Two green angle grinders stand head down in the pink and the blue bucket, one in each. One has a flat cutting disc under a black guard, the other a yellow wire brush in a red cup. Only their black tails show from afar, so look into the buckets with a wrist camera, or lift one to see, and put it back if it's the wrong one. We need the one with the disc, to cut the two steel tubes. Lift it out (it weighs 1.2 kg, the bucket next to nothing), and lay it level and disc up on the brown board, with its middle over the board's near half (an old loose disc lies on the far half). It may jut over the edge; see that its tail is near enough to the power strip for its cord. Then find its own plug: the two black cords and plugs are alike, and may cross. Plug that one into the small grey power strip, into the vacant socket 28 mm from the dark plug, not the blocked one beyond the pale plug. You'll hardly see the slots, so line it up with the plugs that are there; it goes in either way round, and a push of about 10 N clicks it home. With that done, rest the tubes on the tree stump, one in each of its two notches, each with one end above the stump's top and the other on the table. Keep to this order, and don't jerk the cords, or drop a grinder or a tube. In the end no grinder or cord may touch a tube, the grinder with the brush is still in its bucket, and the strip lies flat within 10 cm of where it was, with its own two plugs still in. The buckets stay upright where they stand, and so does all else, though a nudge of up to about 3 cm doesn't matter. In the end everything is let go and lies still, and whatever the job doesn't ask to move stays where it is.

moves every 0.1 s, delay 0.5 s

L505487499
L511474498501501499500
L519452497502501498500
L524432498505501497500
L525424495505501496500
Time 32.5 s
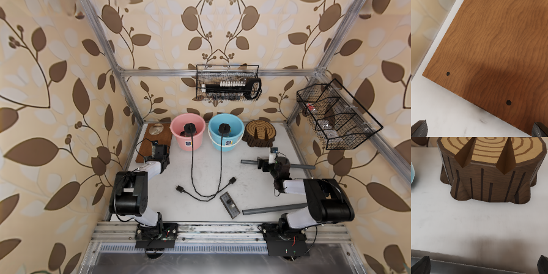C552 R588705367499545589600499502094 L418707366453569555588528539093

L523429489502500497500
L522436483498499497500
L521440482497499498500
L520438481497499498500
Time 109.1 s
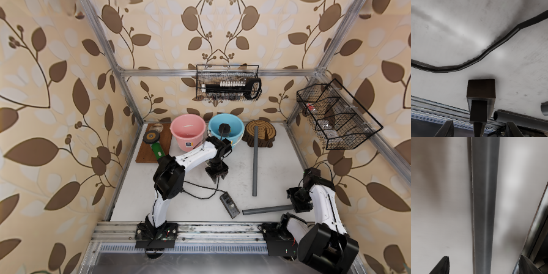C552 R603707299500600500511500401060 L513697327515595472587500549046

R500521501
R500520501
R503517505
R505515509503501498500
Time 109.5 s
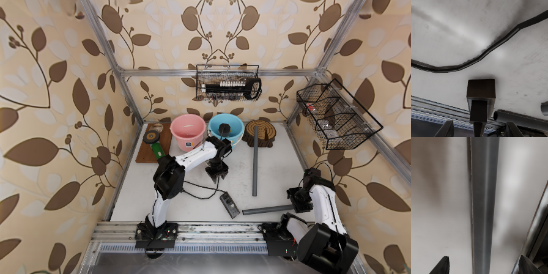C552 R603707298500600500511500401060 L513697327515595472587500549046

R504516508503501498500
R504514507502501498500
R504511507503501498500
R504509508503501498500
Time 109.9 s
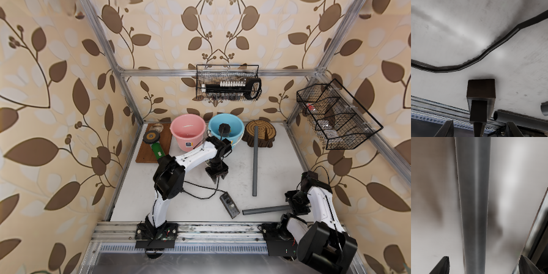C552 R602713297499600498511498401060 L513697327515595472587500549046

R504508507503501498500
R503507506502501499495
R503507505502501499495
R503505505
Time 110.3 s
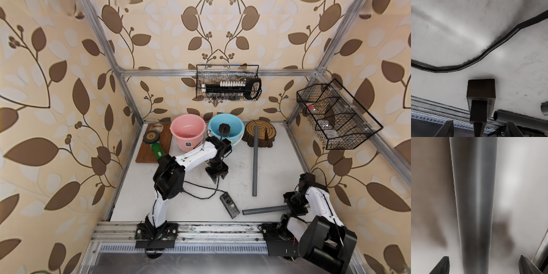C552 R602718297498600497511498401060 L513697327515595472587500549046

R502504504
R502502504502501499460
R502501504501501499460
R502500504501501499464
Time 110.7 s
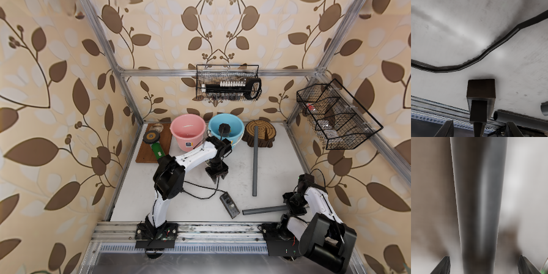C552 R602721297499600498511498401055 L513697327515595472587500549046

R502500502500501499476
R502500502501501499476
R502500501500501499476
hold
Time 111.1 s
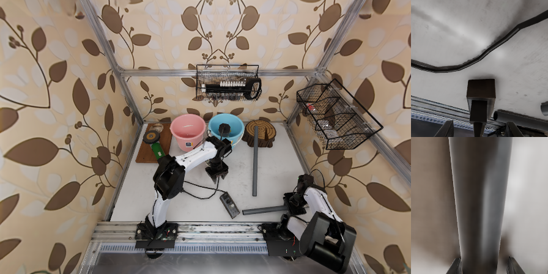C552 R602722298499600500511500401025 L513697327515595472587500549046

hold
R502499501
R502499501
R502499501
R502499501
R502499501
R502499501
R502499501
R502499501
R502499501
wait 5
R500487503
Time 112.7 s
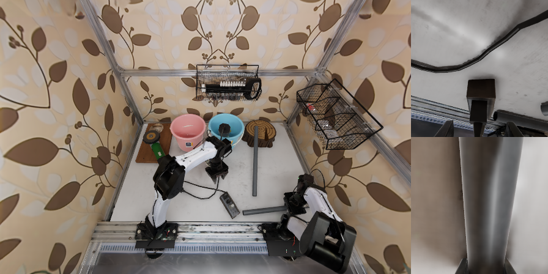C552 R602722298499600499510499401025 L513697327515595472587500549046

R499474505
R498453513501499499490
R494438520502496501490
R487441532502490502490
R482452539500486502490
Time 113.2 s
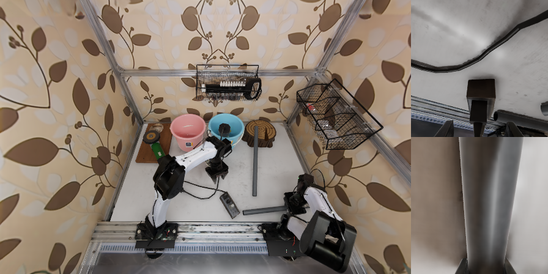C552 R602722298499600499510499401025 L513697327515595472587500549046

R479470539497484503490
R480479537498485503490
R484481536500486502490
R485482538501483501490
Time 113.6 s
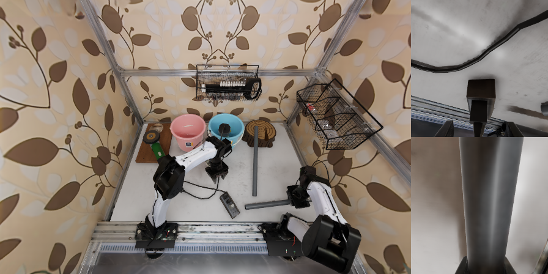C552 R605706306505600503512502401025 L513697327515595472587500549046

R486483541502481500490
R487486534502482501490
R488487533503479501490
R488488534503476500490
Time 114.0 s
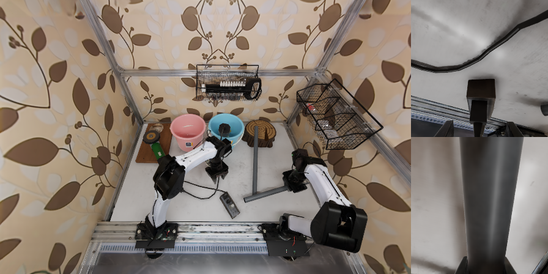C552 R600699320505600500528499404025 L513697327515595472587500549046

R487488538504472500490
R486489539504470500490
R487491537505469500490
R488491535505469500490
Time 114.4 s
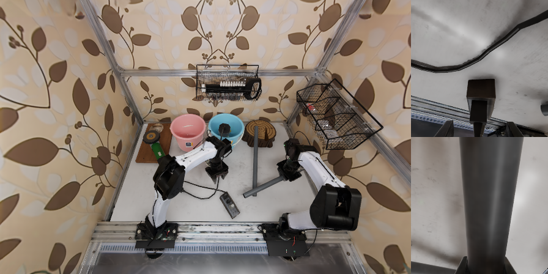C552 R598697332507600501542498409025 L513697327515595472587500549046

R488492534506469500490
R488492534506468500490
R487492535507468500490
R487492535507467500490
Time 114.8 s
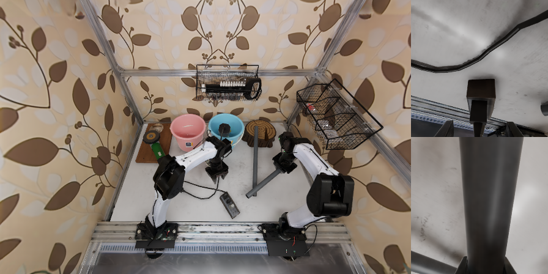C552 R596696343509600503562497421025 L513697327515595472587500549046

R487492536507467500490
R487491537507467500490
R488490529507475501490
R488496523507480502490
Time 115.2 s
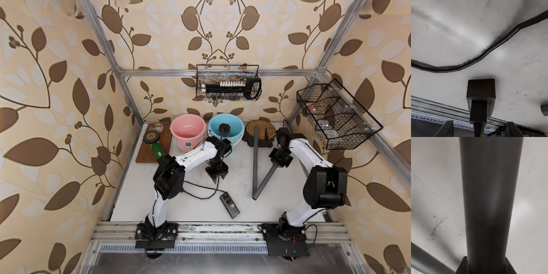C552 R594697351509599507580497440025 L513697327515595472587500549046

R488500517506484503490
R488504515505486503490
R488506514504487503490
R488506511504488503490
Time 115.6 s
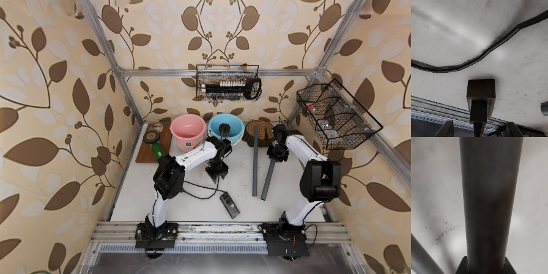C552 R593699360509599511592496461025 L513697327515595472587500549046

R488505509504489504490
R488505509504490504490
R488505509503490504490
R488505510503490504490
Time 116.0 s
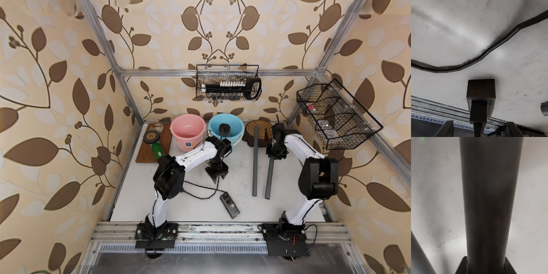C552 R593700363509599515595496470025 L513697327515595472587500549046

R488502508503491504490
R488499506503493504490
R488497505503494504490
R488496505503494505490
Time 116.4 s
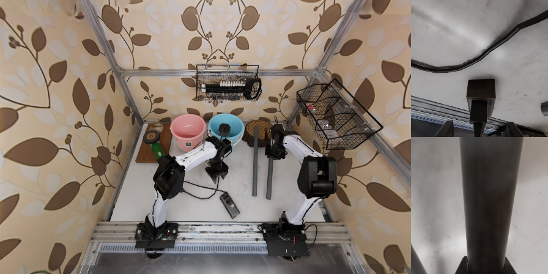C552 R593703364509598516597496474025 L513697327515595472587500549046

R488497504503494505490
R489497504503494505490
R490497504503495504490
R492496503503496503490
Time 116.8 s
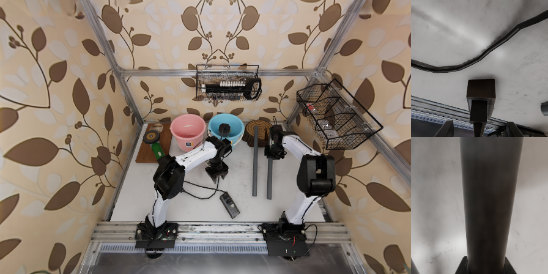C552 R593705365509598516597495477025 L513697327515595472587500549046

R496495502502498502490
R498495501
R500495501
R501495501
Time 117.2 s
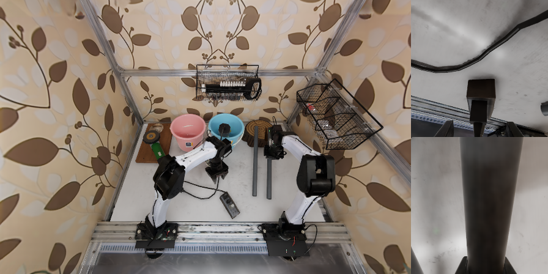C552 R591705366505598517598498480025 L513697327515595472587500549046

R502495501
R502495501
R501495501
R501496500
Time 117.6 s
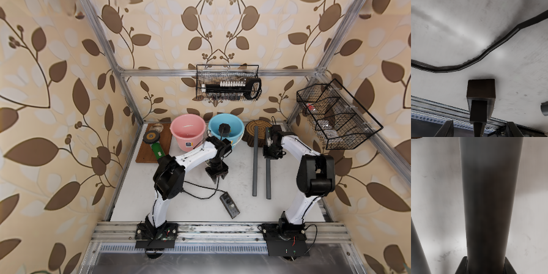C552 R590705366503598518598500482025 L513697327515595472587500549046

R501497500
R501498500
hold
hold
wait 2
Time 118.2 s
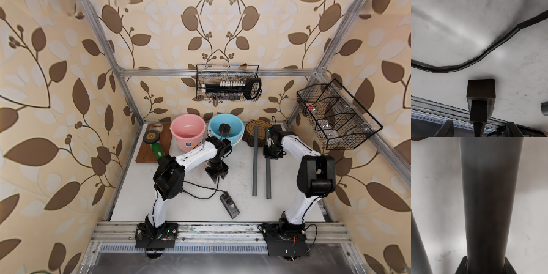C552 R590704366503598519598500482025 L513697327515595472587500549046

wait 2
R500503501
R500507501
R500510501
R500513501
R500516500
R500517499
R500518498
R500518499
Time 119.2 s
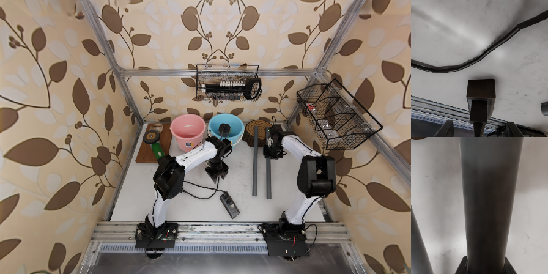C552 R590704366503598519598500482025 L513697327515595472587500549046

R500517498499500500526
R500516498498500500526
R500515497498500500523
R500516494496500500500
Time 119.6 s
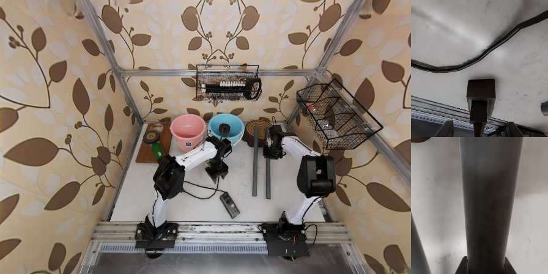C552 R590705367503598520598500482025 L513697327515595472587500549046

R500517492496500500500
R500517492495500499500
R500516491495500499500
R501514492495500500500
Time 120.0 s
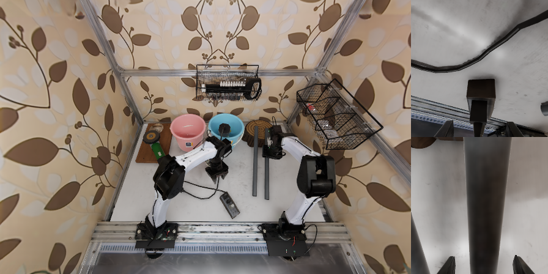C552 R590706368503597523598501482049 L513697327515595472587500549046

R501512494496500500500
R501509497497500500500
R500507498
R500504499
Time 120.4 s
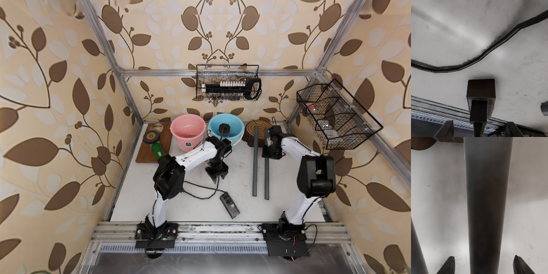C552 R590707368503597522598501482050 L513697327515595472587500549046

hold
hold
hold
R500489500
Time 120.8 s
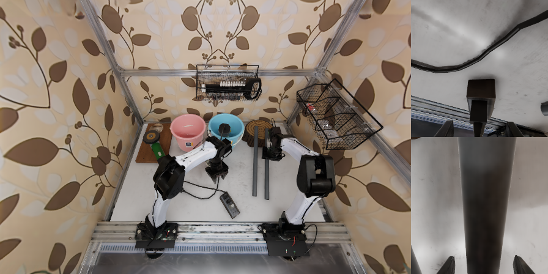C552 R590709367503598520598500482050 L513697327515595472587500549046

R500477500
R500459500
R500442502
R499451500
R500467495
R500483490
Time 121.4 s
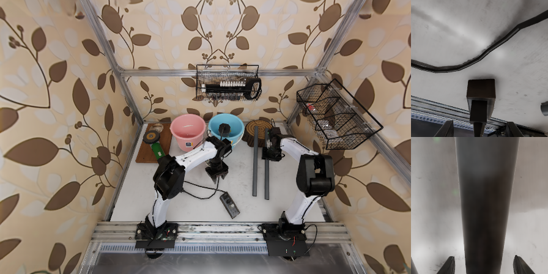C552 R590709366503598518598500482050 L513697327515595472587500549046

R500488492
R499487497
R499487499
R500487500
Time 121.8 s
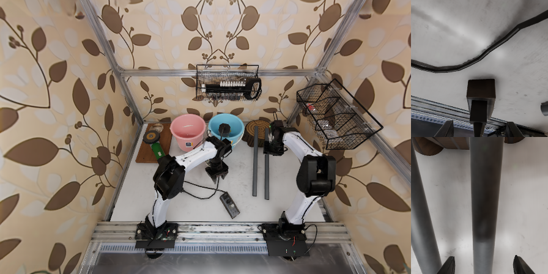C552 R590697368504598520598500482050 L513697327515595472587500549046

R500488502503500500500
R500492502
R500497502
hold
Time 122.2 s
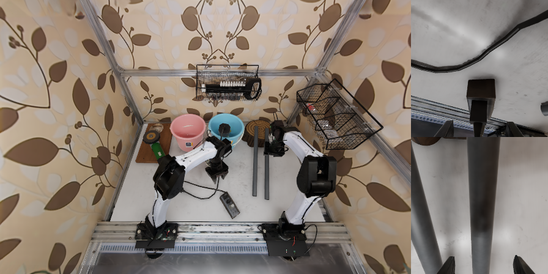C552 R590697366504599516598499482050 L513697327515595472587500549046

hold
hold
hold
hold
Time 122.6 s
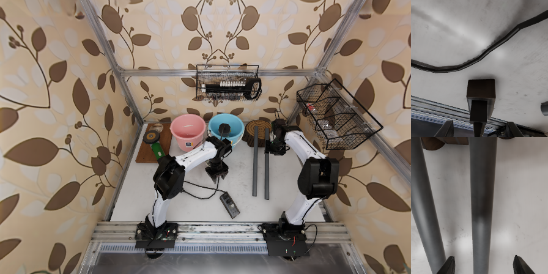C552 R590694367504598519598500482050 L513697327515595472587500549046

hold
hold
hold
hold
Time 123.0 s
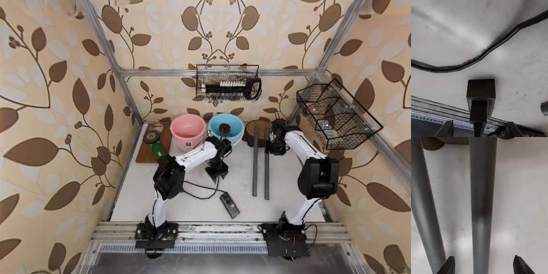C552 R590694367504598519598500482050 L513697327515595472587500549046

hold
hold
hold
hold
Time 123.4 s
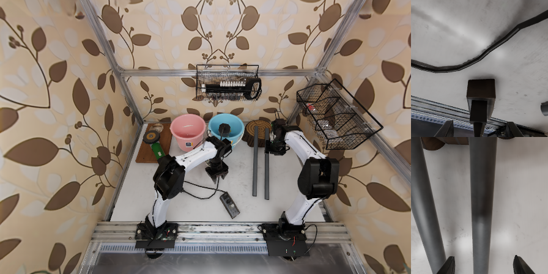C552 R590694367504598519598500482050 L513697327515595472587500549046

hold
hold
hold
hold
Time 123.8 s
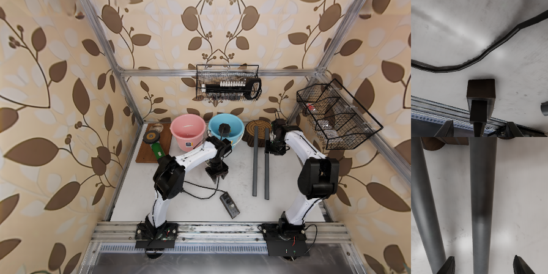C552 R590694367504598519598500482050 L513697327515595472587500549046

done
